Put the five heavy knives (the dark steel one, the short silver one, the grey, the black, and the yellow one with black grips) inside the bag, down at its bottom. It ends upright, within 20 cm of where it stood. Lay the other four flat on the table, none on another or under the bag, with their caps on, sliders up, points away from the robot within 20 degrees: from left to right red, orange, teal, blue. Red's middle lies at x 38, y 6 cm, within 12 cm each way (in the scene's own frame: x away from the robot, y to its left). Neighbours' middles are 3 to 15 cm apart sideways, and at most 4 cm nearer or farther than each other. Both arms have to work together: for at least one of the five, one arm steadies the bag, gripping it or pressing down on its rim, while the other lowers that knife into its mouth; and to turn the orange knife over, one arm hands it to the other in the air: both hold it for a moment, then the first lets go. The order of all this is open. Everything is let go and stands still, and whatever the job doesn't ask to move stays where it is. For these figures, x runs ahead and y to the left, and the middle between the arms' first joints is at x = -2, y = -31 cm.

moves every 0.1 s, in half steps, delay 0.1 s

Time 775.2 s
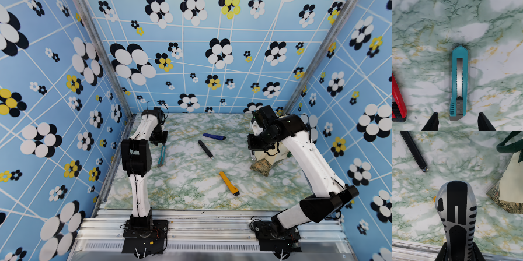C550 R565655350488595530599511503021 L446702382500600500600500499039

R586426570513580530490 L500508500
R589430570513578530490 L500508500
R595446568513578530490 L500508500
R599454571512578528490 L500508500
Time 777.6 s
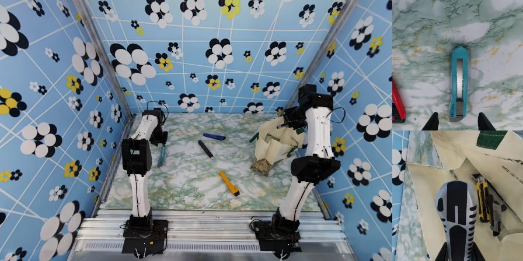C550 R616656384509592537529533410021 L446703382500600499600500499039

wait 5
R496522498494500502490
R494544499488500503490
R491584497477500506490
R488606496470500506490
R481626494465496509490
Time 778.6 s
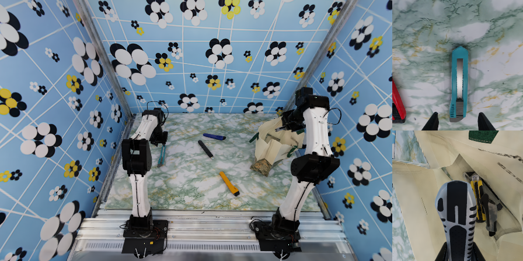C550 R616663383508595530528527408021 L446703382500600499600500499039

R476632492463492510490
R469638483465484512490
R460636474467476515490
R458618470474466518490
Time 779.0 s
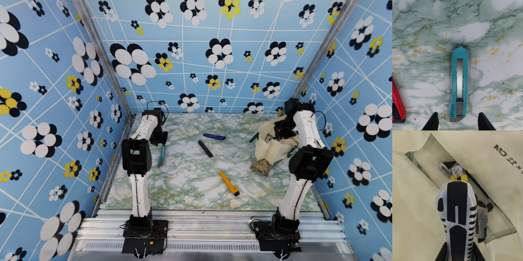C550 R614684381503599510530509405021 L446703382500600499600500499039

R459600475480458521490
R463578481487456521490
R466566482492456520490
R472550483494462519490
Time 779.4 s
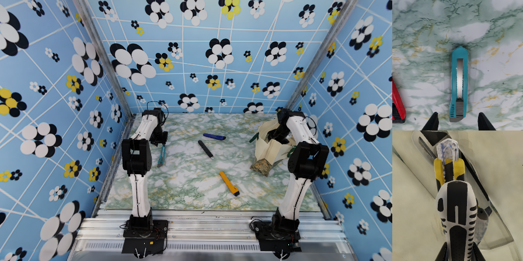C550 R609699378495600500545503411021 L446703382500600499600500499039

R474542484494466516490
R478530486495476513490
R482526484493484512490
R486520483492492510514
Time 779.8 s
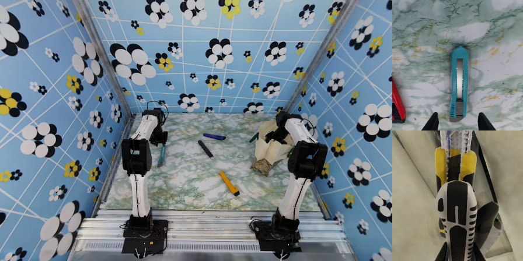C550 R608703378491600500557505418021 L446703382500600499600500499039

R486514483493494507513
R488512482493496507510
R486512480490496507500
R490510482492498506500
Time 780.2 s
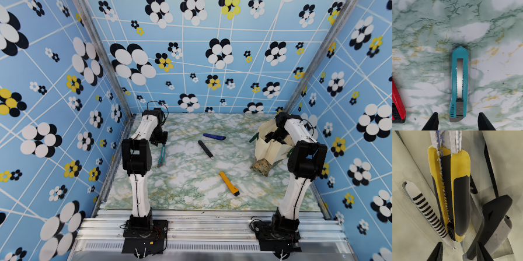C550 R607705378490599500559506419032 L446703382500600499600500499039

R493506486493498505500
R499492491494510499500
R506476498497520495500
R519438514505538487500
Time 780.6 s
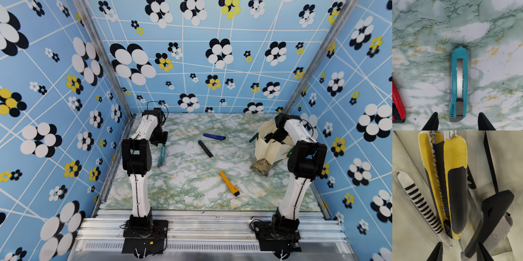C550 R606705376488599497558505419032 L446703382500600499600500499039

R529402529513552479500
R541364540526554475500
R548340538534552475500
R542326522540540477500
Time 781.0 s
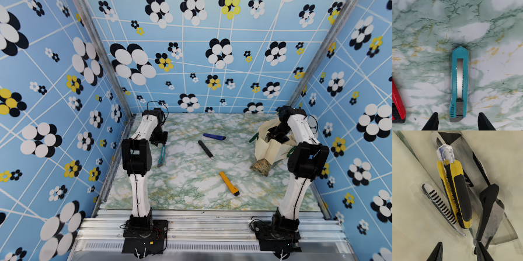C550 R609692382494600507542509409032 L446703382500600499600500499039

R534314511546528478500
R494314499547504480500
R462312494549484479500
R419330495545462477500
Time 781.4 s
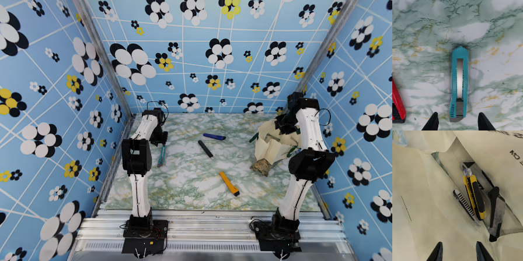C550 R612669386503596527535524409032 L446703382500600499600500499039

R387352494541446475500
R367390496534436472500
R362420497529432471500
R363454501523430470506
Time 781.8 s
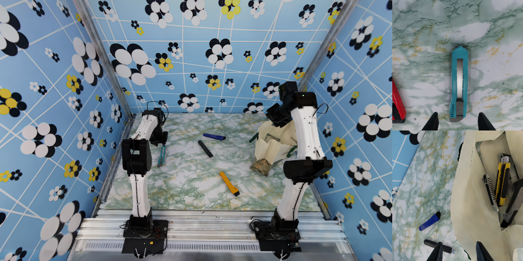C550 R591651386500590543562533429032 L446703382500600499600500499039

R363474509520428469506
R369504514516430470508
R373534519510430469505
R380570523503434469507
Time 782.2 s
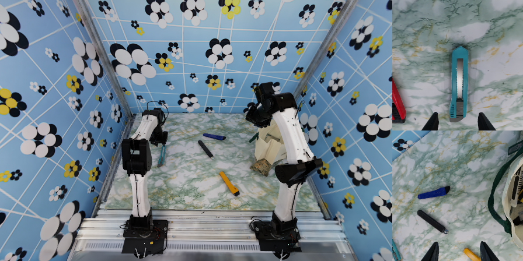C550 R566652383493590544588526461041 L446703382500600499600500499039

R385588527500436471505
R390602527499438474507
R392604525500438478500
R395606523500438483500
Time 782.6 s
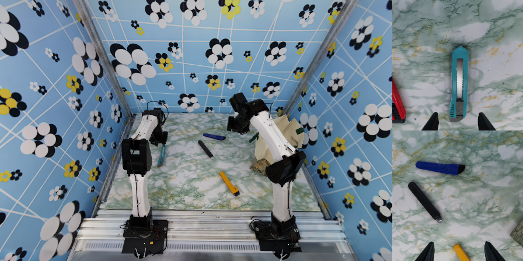C550 R547669382492594532599510494050 L446703382500600499600500499039

R394606522500438486500
R396610518499440488500
R397612512499442491500
R410598510499448496500
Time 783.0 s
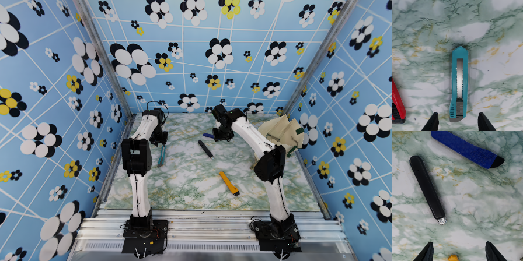C550 R532690382493597523597501525051 L446703382500600499600500499039

R422584510500454500500
R440558512501464502500
R450538512505472504500
R462510516509482506500
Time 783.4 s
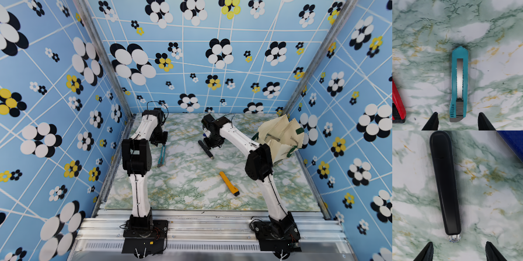C550 R522706380493599514589500546051 L446703382500600499600500499039

R471490517510490508500
R478484517510496508500
R481484518509498506500
R482484517509500506500
